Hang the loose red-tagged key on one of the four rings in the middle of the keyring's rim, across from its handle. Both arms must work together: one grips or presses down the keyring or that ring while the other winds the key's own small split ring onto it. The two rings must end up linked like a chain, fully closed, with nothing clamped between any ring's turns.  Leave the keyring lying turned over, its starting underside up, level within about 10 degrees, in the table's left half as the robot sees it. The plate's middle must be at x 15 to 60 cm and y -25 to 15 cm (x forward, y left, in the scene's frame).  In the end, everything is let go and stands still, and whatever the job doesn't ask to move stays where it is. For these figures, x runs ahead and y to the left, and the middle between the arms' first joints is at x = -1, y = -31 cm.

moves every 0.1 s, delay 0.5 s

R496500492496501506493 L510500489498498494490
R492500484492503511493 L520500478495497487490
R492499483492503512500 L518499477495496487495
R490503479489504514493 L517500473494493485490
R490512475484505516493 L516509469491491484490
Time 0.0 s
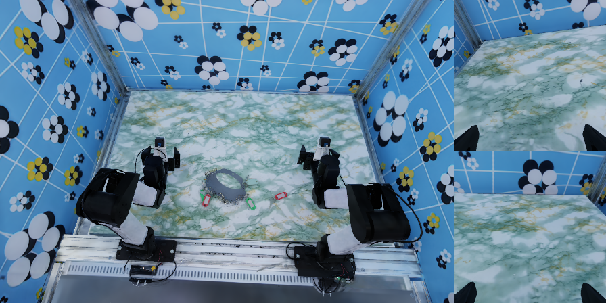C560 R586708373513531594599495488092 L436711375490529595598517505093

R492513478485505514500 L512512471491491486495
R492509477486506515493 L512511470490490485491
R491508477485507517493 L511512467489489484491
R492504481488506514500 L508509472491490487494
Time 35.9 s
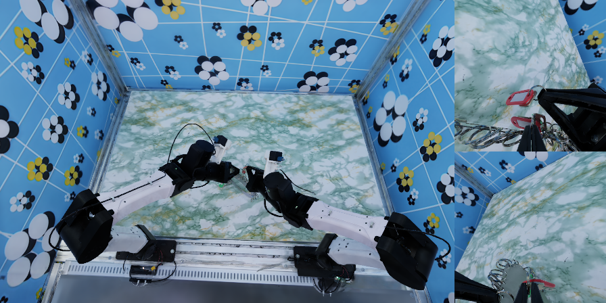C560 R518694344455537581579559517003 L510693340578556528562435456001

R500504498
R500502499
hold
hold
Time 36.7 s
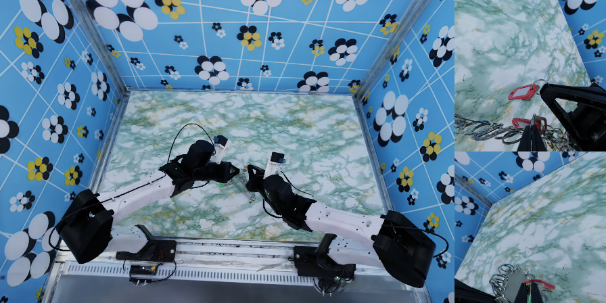C560 R519693344457534584579559516003 L510692340578556528562436455001

R498501498500500500500 L500500500498499500500
R496501497501501500500 L500499500497498500500
R495501496502502501500 L499499500496497500500
R495500497503502501500 L499499500495496500500
R497498498503503502500 L500498500495495500500
R497497498503504502500 L500497500494495500500
R496496498504504502500 L501496501494495499500
R496497498504504502500 L501496501494495499500
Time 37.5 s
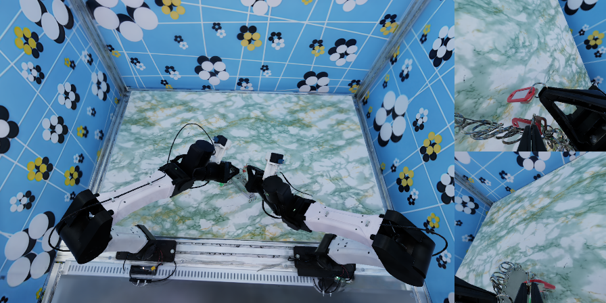C560 R517694343457534584579559516003 L509693340577557528563436457001

R497498498503504501500 L501496500494495499500
R497497498503504502500 L501496500494495500500
R499497500503503502500 L501496500495496500500
R500497501502502501500 L501497499497498500500
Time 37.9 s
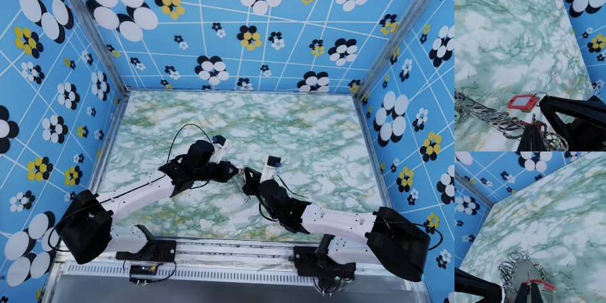C560 R515694342458532585579559517003 L509693340576558530565434462001

R502497502 L502498498
R501497501 L502498498
R501497501 L502498498
R501497501 L502498498
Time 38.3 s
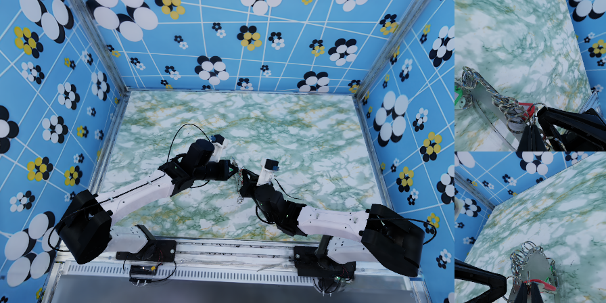C560 R514694341460529587579559517003 L508692341575559531567433466001

R500497501 L502499498
R500498501
R500498500
R500498500
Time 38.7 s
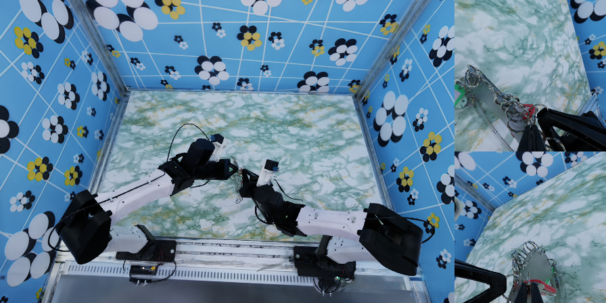C560 R514694341461529587579559516003 L508692341574560531567433468001

R500498500
R499498500
R499498500
R500498500
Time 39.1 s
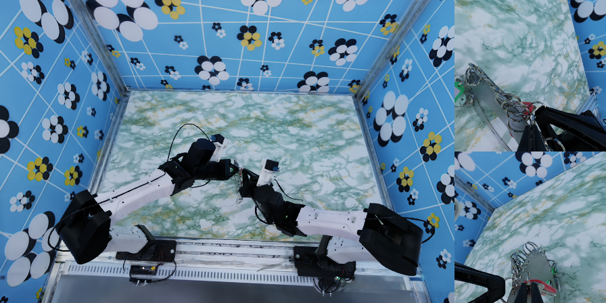C560 R514694341461529587579559516003 L509692341574560530567433468001

R500498500
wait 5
R499499501
R498499501
R497498501
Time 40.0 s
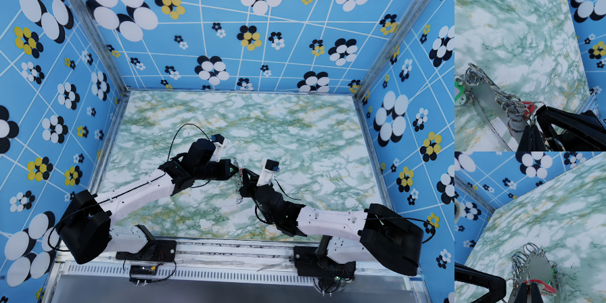C560 R514694341461528588579559516003 L509692341574560530567433468001

R497498502
R496497502
R496498501
R496498501
R496498501
R496498501
R496498500
R496498500
R496498500
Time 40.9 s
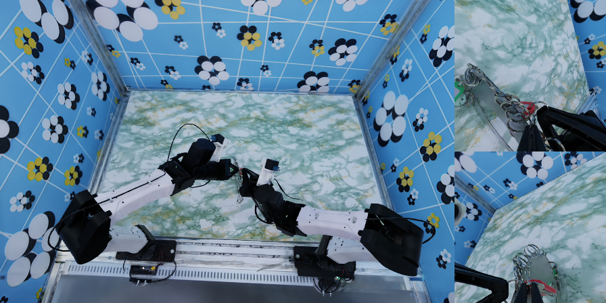C560 R514693341461528588579559516003 L509692341574560530567433468001

R496499500
R496499500
R496499500
R496500499
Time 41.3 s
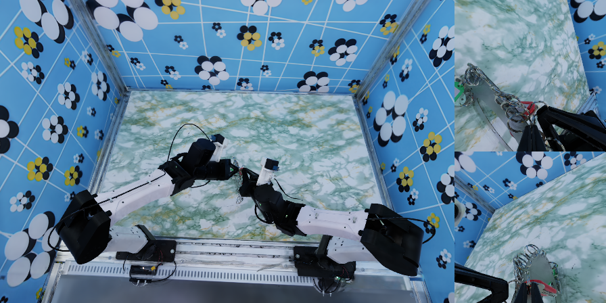C560 R514693342461529588580558516003 L509692341574560530567433468001

R497500498
R497500498
R498500499
R498500499
